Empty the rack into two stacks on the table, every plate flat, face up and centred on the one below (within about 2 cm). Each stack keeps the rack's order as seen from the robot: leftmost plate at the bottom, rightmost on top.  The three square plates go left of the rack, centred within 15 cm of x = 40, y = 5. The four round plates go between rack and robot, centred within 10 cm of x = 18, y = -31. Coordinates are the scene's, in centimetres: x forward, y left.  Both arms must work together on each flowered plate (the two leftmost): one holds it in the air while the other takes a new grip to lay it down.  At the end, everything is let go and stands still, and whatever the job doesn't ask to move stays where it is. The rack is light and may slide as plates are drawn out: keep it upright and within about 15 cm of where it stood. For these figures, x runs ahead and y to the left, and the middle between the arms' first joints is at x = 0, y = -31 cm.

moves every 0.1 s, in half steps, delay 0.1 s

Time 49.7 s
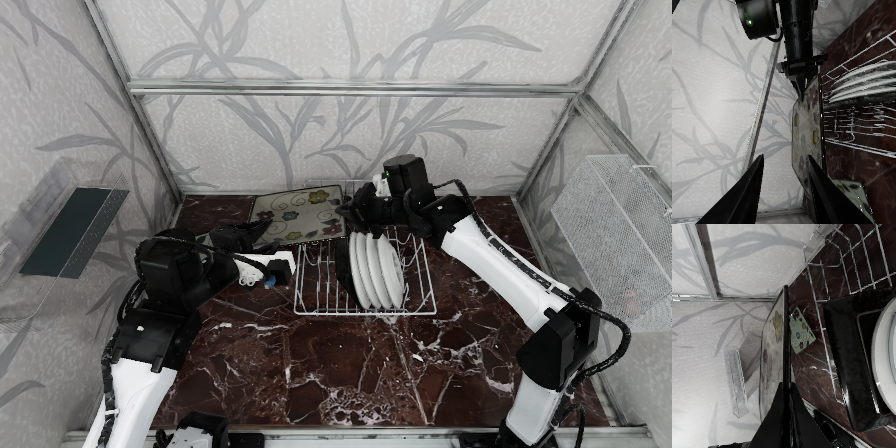C550 R501647380425550543547586482006 L471627348558518579518592465044

R544484501502472514495 L484580423487536514500
R554488494502462514495 L497588431488536516500
R555486488502454516495 L515588438489536515500
R548488477500448515495 L534588462489538513500
R540496465495444514495 L534590487489534513500
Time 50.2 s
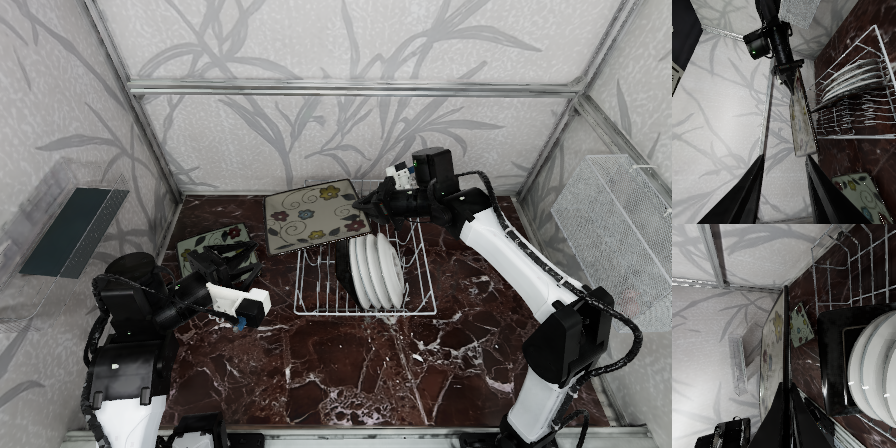C550 R513646383416544531545589495006 L469629335570516570503597475043

R527498462491448513495 L527588518488530511500
R514504467487454512495 L522582536488526511500
R508518473480462509495 L515578544486522510500
R506532476475468506495 L512570538486518508500
R507538480470476504495 L508562523487514505500
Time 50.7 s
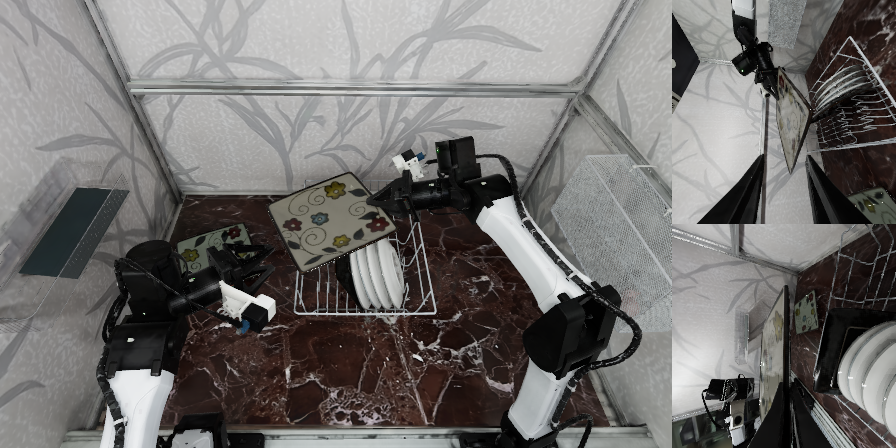C550 R517641380409539517541590513006 L472634340578519560493597478043

R508536482468482504495 L506554515487512505500
R506532482466484505495 L505550511486510503500
R504530483467486507495 L505552511485510504500
R502528483465486507495 L503550514482508503500
R504530483464486505495 L503548512482508503500
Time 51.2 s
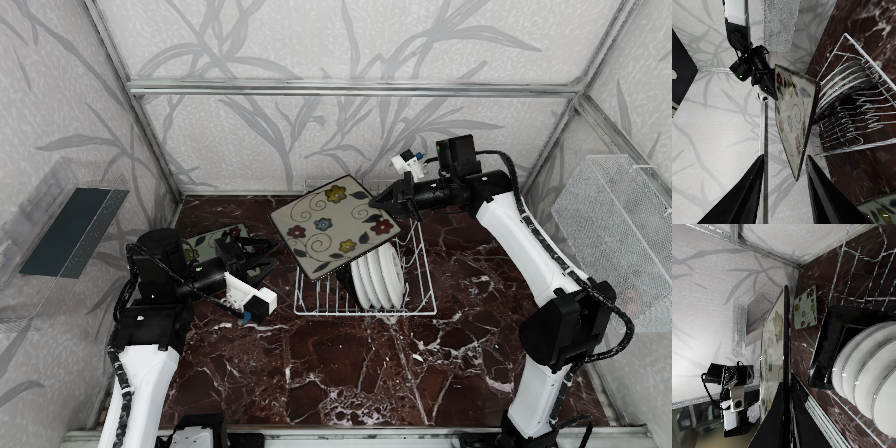C550 R518642379409539512541589518006 L473636345581519556490598481043

R504530484464488505495 L504544509484508502500
R504530484462488506495 L503542503484506502500
R502530483462490506495 L502542500482504501500
R502530483462490506495 L502540493482504501500
R500530484462490506495 L502540493482504501500
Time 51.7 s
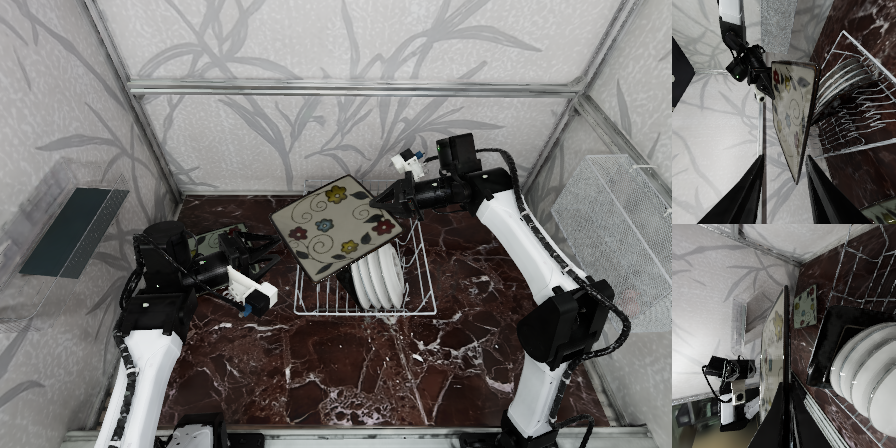C550 R519642379409540511541589519006 L474638348582520554488598482043

R500530484461490508495 L500540494482502501500
R499528482465492507495 L500540494480502501500
R501520479469494506495 L500540494480502501500
R500508475476494504495 L500536494481502499500
R498504476483494504495 L500528494485500500500
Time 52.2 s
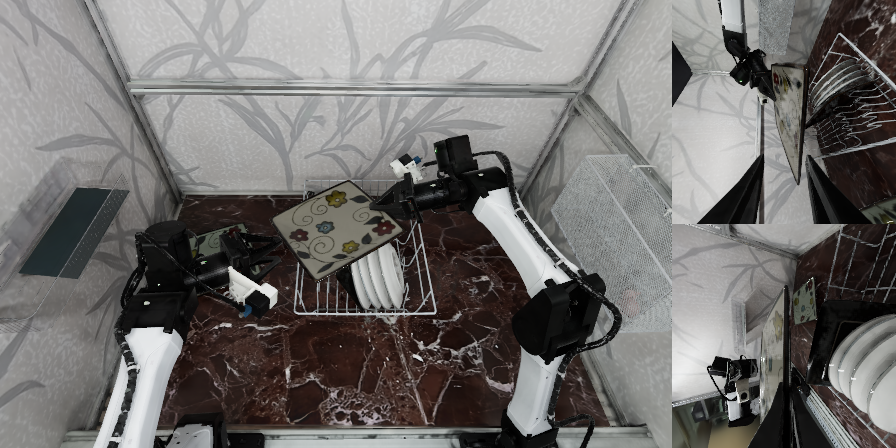C550 R519645380408539506540591511006 L474640348583522552487597480043

R497504482488496503495 L500520494489500499500
R499504490492498502495 L499516494492500500500
R499506494 L499512496494500500500
R499506496 L500508498
R500508498
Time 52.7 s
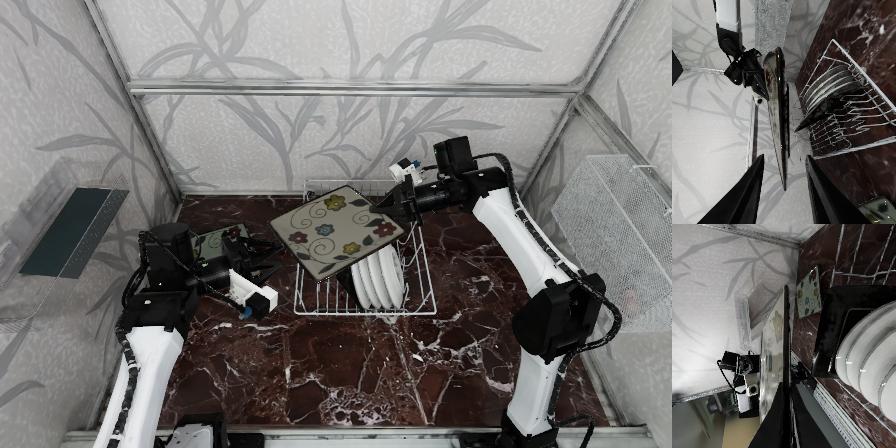C550 R519644378407537501537593506006 L474643347583525550487596474043

R500506498
R500504500
R500500500 L500496500
L500496500
L500496500
L500496500
L500496500
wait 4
L504498509496500501500
L508500516493500504500
L519504526491500504500
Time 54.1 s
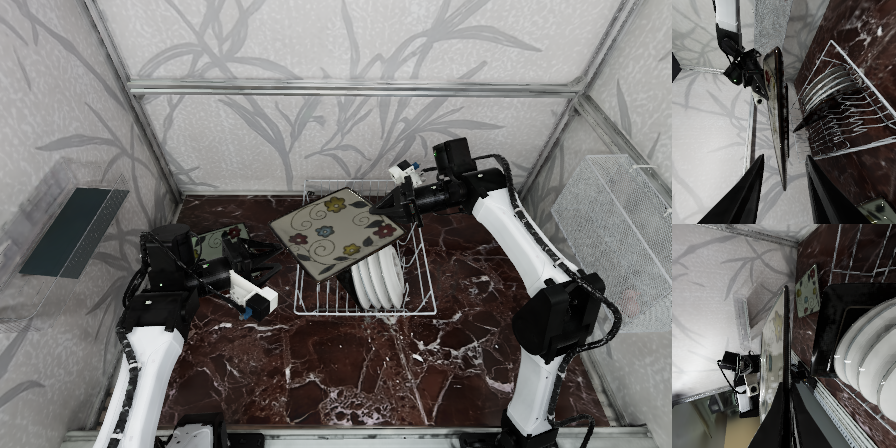C550 R519645377407537501537593505006 L474643347583525550487595473043

L529508532491498504500
L533516533493496504500
L532512537497492503500
L524508537499490504500
L517508535500490502500
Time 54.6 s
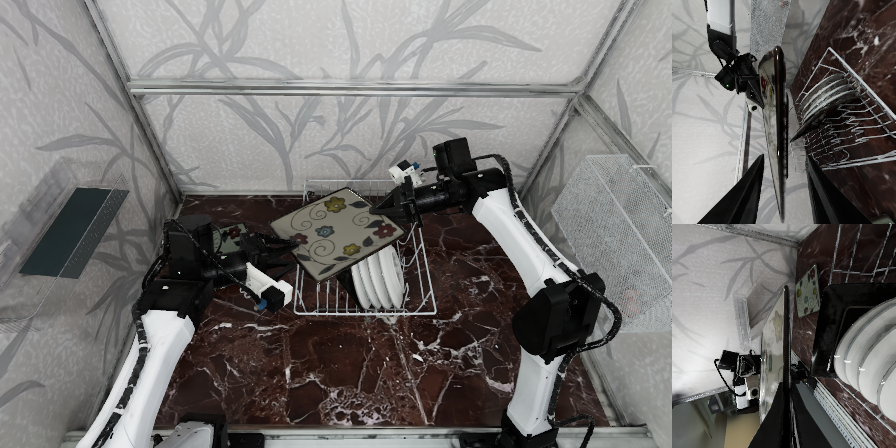C550 R519645377407537501537593505006 L482645350585528545485594469043

L505508528500490502500
L500504523500490502500
L496508517499492502460
L497510513499492502460
L497510513499494502479
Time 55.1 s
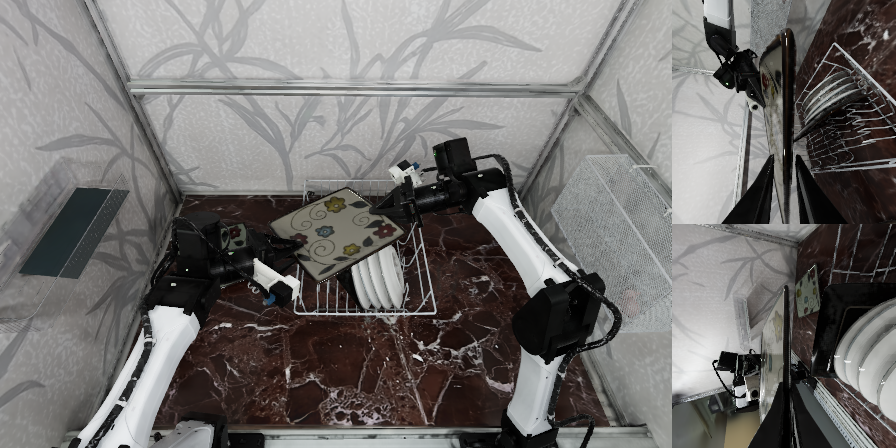C550 R519645377407537501537593505006 L483645352584528547486594469014

L497506513500494502495
L497506513500494502495
L497506511500494502495
R500500500501500498540 L496504509
R500500498500500498540 L496504507
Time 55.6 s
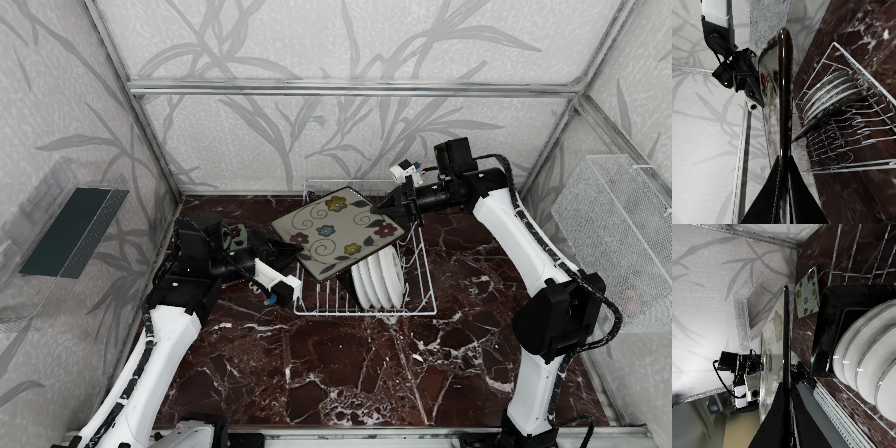C550 R519645378407537501537593505017 L484646353584529547486594468006

R500502500501500498534 L496498507
R501508504501502496508 L499480502508500500495
R501510504 L498478500508502500495
R501510504500504494500 L501476498510502498495
R501510504500504494500 L501476498510502498495
